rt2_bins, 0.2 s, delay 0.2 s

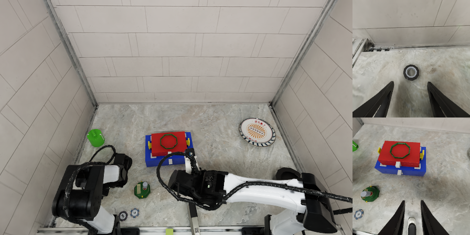R 202 7 171, 70 12 -71, 18 -98 0, 29. L 204 438 33, 6 83 -55, 100 -7 0, 67. Camera -122 66 886, 65 -1 -76, -1 -100 1

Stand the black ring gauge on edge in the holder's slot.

0 128 128 128 128 128 128 176 132 132 125 128 125 124 63
